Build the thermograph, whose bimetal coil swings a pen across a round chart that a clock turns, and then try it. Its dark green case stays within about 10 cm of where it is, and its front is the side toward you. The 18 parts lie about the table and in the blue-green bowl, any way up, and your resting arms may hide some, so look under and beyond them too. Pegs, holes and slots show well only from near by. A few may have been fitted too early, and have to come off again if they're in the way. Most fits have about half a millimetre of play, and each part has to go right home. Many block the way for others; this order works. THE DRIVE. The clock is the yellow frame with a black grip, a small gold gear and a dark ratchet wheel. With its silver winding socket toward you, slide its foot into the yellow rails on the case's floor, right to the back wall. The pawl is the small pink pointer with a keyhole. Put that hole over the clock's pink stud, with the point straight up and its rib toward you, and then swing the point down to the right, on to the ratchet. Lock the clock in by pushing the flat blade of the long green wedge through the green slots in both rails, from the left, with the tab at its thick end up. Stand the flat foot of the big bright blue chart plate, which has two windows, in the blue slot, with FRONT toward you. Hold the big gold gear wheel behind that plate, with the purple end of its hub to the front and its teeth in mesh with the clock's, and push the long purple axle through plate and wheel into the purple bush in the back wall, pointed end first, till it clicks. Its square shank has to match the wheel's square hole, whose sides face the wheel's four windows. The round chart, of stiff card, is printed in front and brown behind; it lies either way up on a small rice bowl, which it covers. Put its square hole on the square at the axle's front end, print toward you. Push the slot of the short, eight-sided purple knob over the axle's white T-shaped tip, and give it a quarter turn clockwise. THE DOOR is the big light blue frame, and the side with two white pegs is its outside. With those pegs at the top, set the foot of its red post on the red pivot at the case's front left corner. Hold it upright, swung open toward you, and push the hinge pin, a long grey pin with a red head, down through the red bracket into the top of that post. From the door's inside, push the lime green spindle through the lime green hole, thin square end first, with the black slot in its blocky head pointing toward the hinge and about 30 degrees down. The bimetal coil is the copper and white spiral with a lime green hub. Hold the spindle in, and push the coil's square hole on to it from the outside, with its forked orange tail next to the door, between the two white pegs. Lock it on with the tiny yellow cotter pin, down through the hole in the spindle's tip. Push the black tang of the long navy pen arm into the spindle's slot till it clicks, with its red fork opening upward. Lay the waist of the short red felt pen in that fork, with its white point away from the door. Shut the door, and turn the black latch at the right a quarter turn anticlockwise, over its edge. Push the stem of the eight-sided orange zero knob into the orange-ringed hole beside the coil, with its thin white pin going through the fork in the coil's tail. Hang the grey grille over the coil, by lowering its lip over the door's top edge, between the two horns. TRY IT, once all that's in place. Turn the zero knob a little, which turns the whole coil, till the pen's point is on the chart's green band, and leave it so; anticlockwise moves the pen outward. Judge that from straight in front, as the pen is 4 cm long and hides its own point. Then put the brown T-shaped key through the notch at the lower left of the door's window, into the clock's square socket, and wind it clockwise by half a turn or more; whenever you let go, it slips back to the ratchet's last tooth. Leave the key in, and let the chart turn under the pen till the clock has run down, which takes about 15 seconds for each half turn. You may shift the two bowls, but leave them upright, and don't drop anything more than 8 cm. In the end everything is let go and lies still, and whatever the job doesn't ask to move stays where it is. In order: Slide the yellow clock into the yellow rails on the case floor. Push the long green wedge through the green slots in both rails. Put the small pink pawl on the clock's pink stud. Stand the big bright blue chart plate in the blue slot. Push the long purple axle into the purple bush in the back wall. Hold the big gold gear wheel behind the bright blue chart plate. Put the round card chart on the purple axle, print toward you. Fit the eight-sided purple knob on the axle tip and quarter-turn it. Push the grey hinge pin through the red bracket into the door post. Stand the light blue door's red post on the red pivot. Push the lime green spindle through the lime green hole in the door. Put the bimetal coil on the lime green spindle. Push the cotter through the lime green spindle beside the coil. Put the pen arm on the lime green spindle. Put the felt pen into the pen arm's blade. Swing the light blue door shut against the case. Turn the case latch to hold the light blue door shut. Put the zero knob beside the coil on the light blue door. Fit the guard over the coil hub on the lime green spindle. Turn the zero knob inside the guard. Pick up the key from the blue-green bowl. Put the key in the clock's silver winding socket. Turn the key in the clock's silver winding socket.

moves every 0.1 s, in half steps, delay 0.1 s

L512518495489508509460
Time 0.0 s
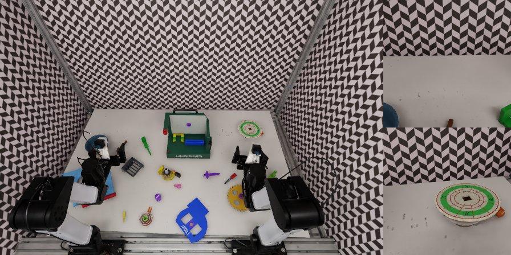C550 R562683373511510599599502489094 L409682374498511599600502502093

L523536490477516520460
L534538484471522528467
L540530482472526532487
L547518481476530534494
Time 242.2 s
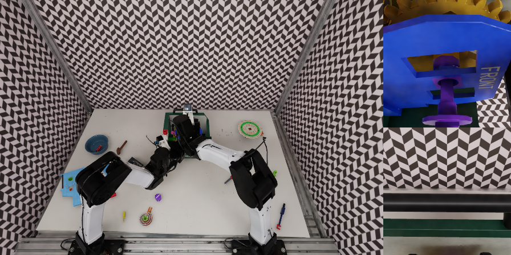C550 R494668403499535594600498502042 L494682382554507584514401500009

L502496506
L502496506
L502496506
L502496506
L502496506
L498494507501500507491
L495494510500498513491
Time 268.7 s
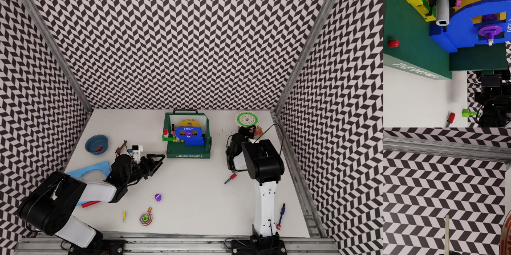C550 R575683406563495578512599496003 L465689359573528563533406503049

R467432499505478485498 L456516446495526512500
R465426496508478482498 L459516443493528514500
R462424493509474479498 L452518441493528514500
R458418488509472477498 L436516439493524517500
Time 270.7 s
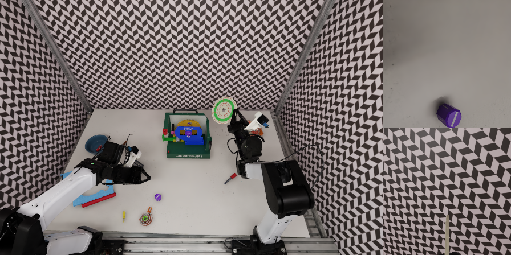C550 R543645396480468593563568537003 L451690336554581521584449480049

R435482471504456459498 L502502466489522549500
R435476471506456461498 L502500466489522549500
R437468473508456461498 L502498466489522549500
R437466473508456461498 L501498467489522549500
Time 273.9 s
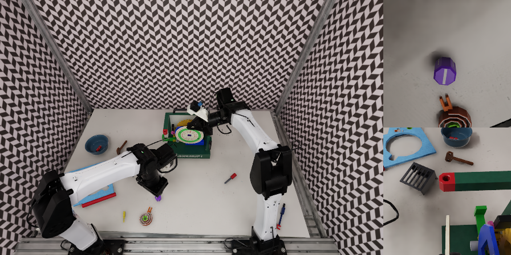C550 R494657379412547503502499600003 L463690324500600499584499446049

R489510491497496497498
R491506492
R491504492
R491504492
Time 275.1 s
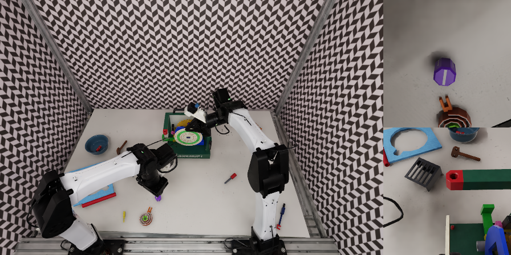C550 R492658378413550500500501600003 L463690325501600499584499446049

hold
hold
L509524511505508496500
L518550521511516491500
L510576515508520493500
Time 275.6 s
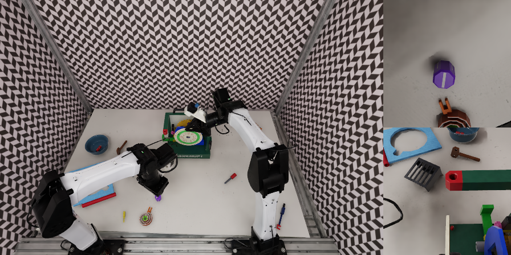C550 R492658378413550499500501600003 L464691326502600501584499445049

L500586503502518499500
L498564501500514500500
L496552501500510500500
L494546500500508500500
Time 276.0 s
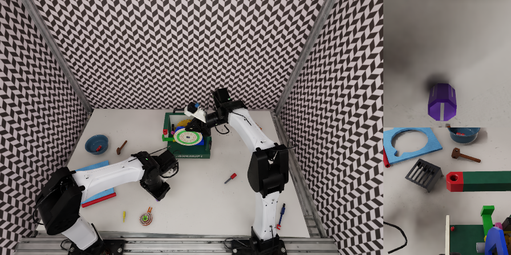C550 R492658378413549499499501600003 L465702326503600501579499439049

L490540495
L489540494
L490534495
L490534495497502503500
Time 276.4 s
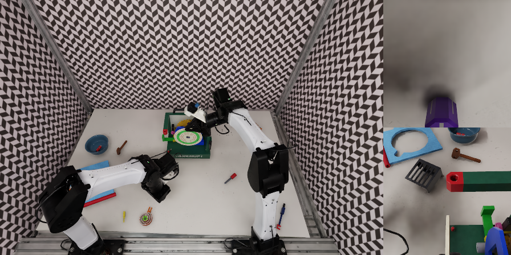C550 R492658378413549499499501600003 L465707326503600502578499437049

L489528496
L488526495
L486526493
L485528489
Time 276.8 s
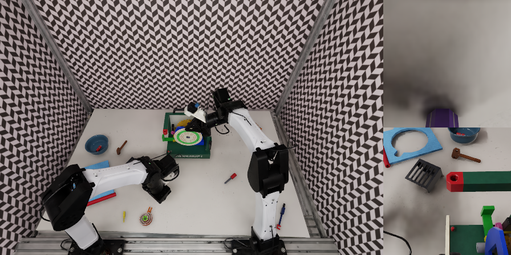C550 R492658378413549499499501600003 L465710326503600502578499437049

L485530489
L487526491495500504500
L488520492
L489514494
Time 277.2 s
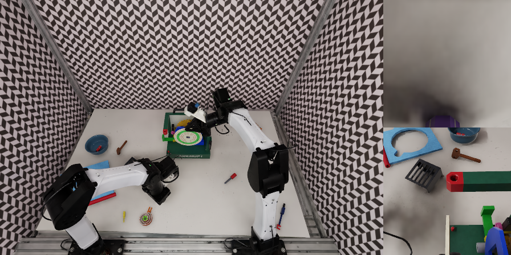C550 R492658378413549499499501600003 L464712325502600501578499437049

L489510494
L488508492
L488508492
L488508492
L492506494
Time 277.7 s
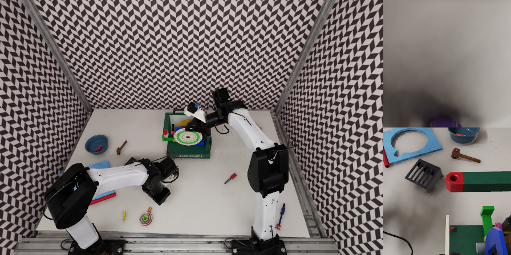C550 R492658378413549499499501600003 L464713325502600500578499437049

L497502497
hold
hold
L500500500500500500460
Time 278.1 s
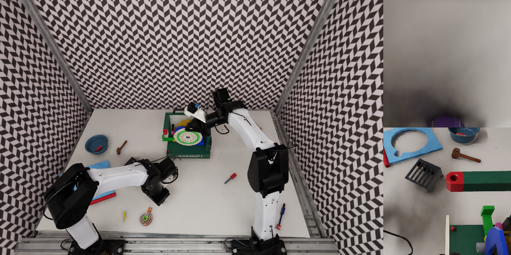C550 R492658378413549499499501600003 L463714325501600500578499437049

L500500500500500500460
L500500500500500500469
L500500500500500500475
L500500500500500500475
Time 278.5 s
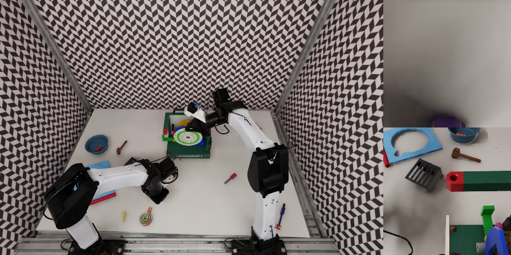C550 R492658378413549499499501600003 L463714325501600500578499437025

L500500500500500500475
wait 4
R498520507504500502498 L507472505502494496490
R496540514507500502498 L515442508503490492490
R498536513507500502498 L516442510505490490490
R499534520504500502498 L525436523511482480490
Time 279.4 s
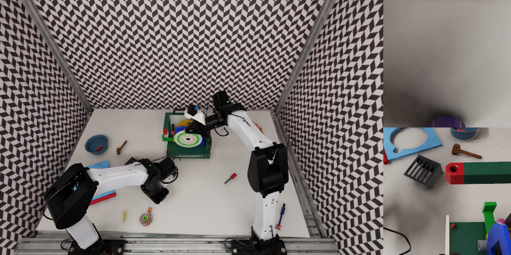C550 R492663378413549499499501600003 L463712325501600500578499438025

R500538524503500500498 L528442526518474471490
R500536518 L532450531518466466490
R499528508497500500498 L534456534521462460490
R502510511 L534462534520460459490
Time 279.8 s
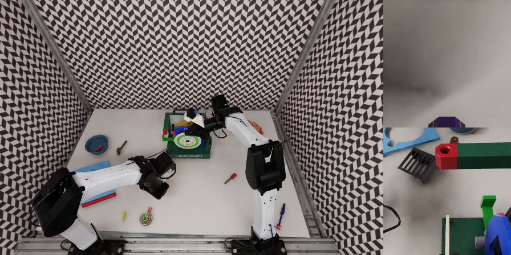C550 R491669380413550498499502600003 L466705328511599507584495447025

R500496518 L536464535521460458490
R501494520504500502498 L541460538523460456490
R500488518 L544458541525460455490
R503484513 L544454544526460454490
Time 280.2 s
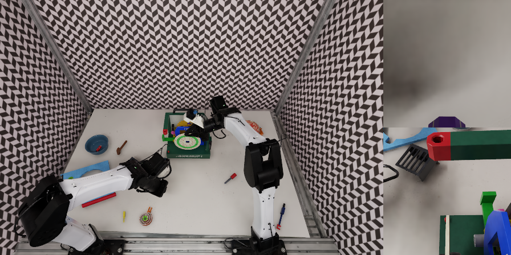C550 R491672382413550498499503600003 L468703331524595518591485462025

R502482511 L542452546526460454490
R504484510 L542450546528460452490
R504486507 L543446547528460452490
R504486507 L542446548530458453490
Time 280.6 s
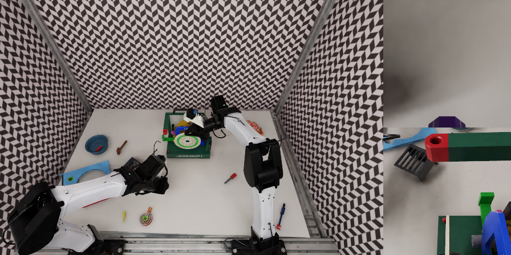C550 R491671382413550498499502600003 L471701335535588532593471477025

R504486507 L542442548530458453490
R502488506 L541438547532458451490
R501492504 L538434549533458450490
L538432549533458450490
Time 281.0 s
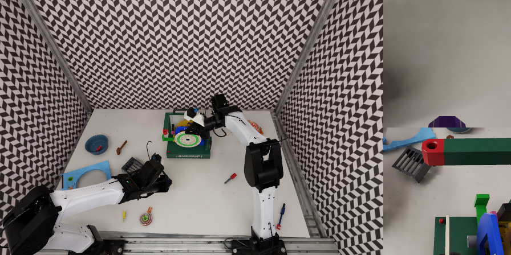C550 R492670383413549499499500600003 L475699338541578547590458490025

L538430549532458448490
L536428548534458447490
L532430546532458448490
L529436543531456450490
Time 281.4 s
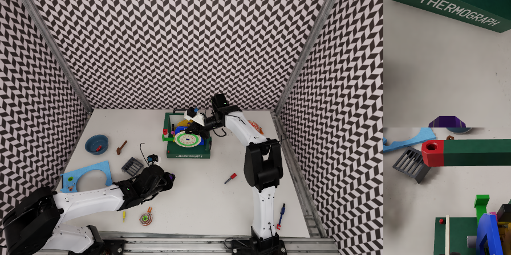C550 R492670383413549499499501600003 L478695342545564563582443500025

L528440542531456450490
L527442540531456450490
L523440539529458448490
L520438538529458448490
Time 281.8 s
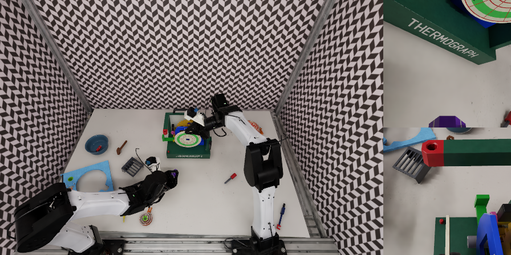C550 R492670383413549499499501600003 L482693346541550576571430507025

L517438535529458448490
L518440532528458450490
L518442530528458450490
L519438531529458448490
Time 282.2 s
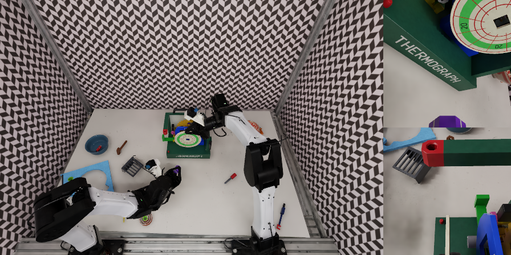C550 R492670383413549499499501600003 L484691350534536587558419511025

L522432531529458445490
L522430531529458445490
L519432528529458445490
L522442526528462450490
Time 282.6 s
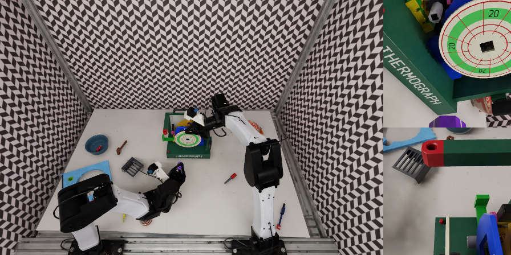C550 R492670383413549499499501600003 L487688354522522595542410511025

L521450521525466455490
L515456514518474463490
L512458511517476464490
L512460511517478467490
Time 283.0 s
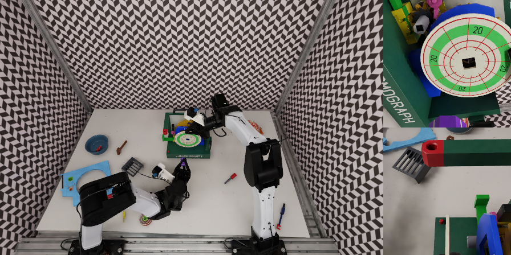C550 R492670383413549499499501600003 L490686357510510599527404507025

L516466510517478467490
L512472505512484474490
L513474502512488477490
L515476503510490478490
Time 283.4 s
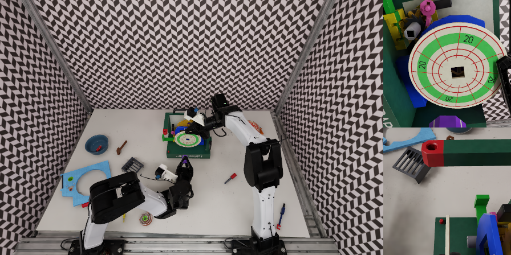C550 R492670383413549499499501600003 L492684359502504600518402504025

L521482503509492479490
L518484500507494483490
L513484500505498488490
L509484498505498488490
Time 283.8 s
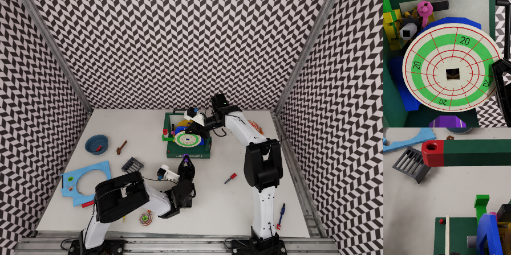C550 R492670383413549499499501600003 L493683360498502600514401502025

L510486496504500489490
L510486496504500489490
L511486498505500490490
L510488499503500492490
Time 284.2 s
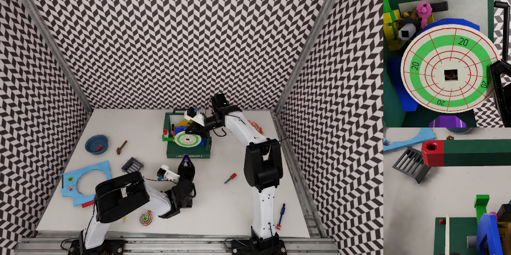C550 R492670383413549499499501600003 L493682360498501600512401501025

L507492499503500495490
L502496499
hold
hold
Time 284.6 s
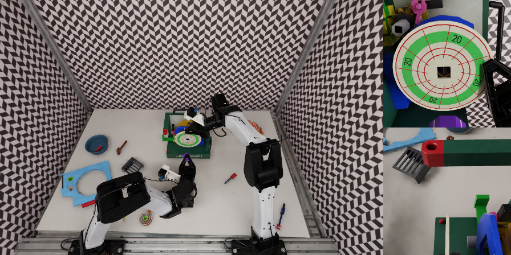C550 R492670383413549499499501600003 L494681360498500600508400500025

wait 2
R503498503501500502498
R504498507504500505498
R505498512504500505498
R509498513
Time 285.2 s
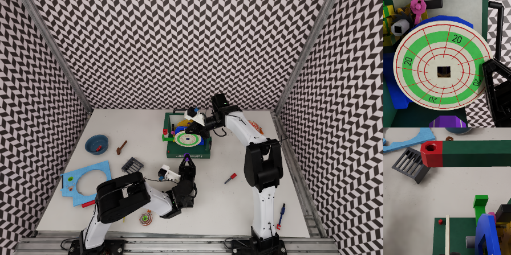C550 R492669384413548499499500600003 L494681360498499600508400500025

R506502510
R504500505
hold
R500498494
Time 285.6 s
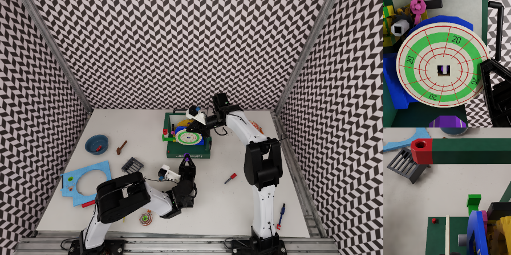C550 R493670386412548500499499600003 L494681360498499600509400500025

R502498496
R502498496
R500498497
hold
hold
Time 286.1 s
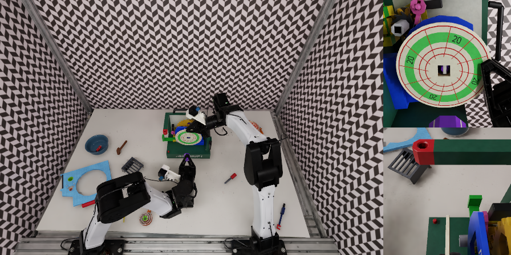C550 R493670385412547500499499600003 L494681360498499600509400500025

hold
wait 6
R501500502503502500498
R500500503
hold
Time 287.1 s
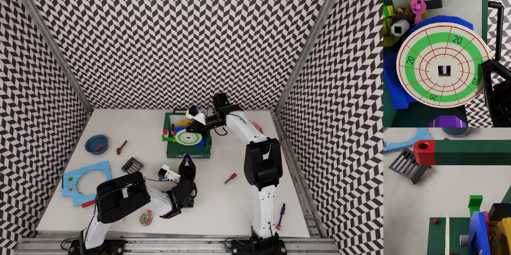C550 R493669385412547500499498600003 L494681360498499600509400500025

hold
hold
R502502499
R503498500
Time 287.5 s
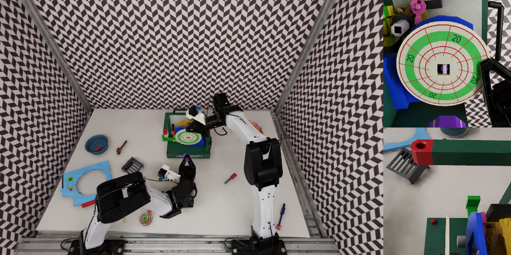C550 R492670386412547500499497600003 L494681359498499600509400500025

R501496502
R503496503
R501496504
R501496504
R501496504
R501496507
R501496510
R500496516
R499496520
R499502517
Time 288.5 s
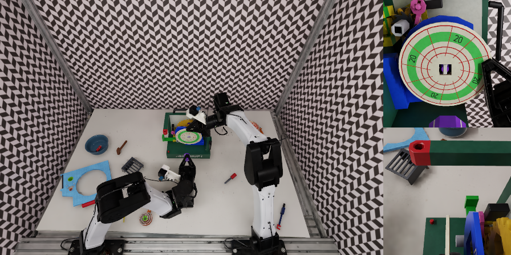C550 R493668387412547501500497600003 L494681359498500600509400500025

R499512511
R499514508
R499510508
R498510507
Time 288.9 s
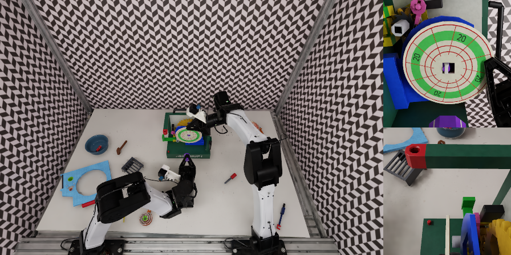C550 R493668387412547501500497600003 L494681359498500600509400500025

R498510507
R498510507
R500506506
R500506503
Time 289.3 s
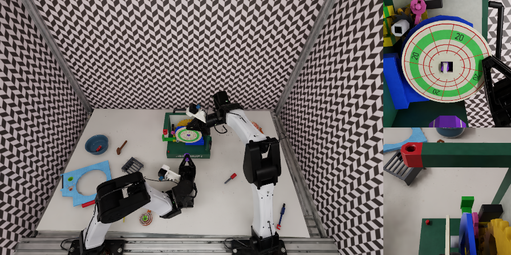C550 R493669388412547501500497600003 L494681359498500600509400500025

R500504500
hold
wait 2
R500502506
R499502508
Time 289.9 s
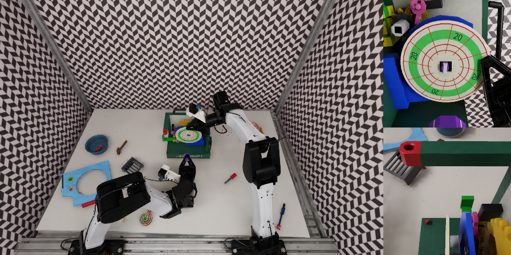C550 R493669388412547501500498600003 L494681359498500600509400500025

R500500513
R500500513
R503498516506502500498
R504496517508502501498
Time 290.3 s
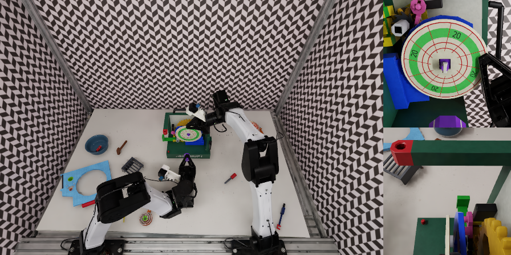C550 R492669390412547501500498600003 L494681359498500600509400500025

R507496520513502500498
R509494526517504498498
R509494526516504500498
R509494526516504500498
R507496520513502500498
R502498511507502499498
